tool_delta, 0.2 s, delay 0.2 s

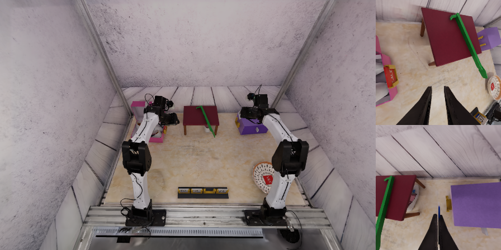R 340 688 695, -19 66 72, 98 18 9, 2. L -90 706 633, 48 78 40, 87 -41 -26, 21. Camera 902, -2 76 65, 100 2 0

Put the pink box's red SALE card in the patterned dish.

R495521544484484486498 L510444502530499500499
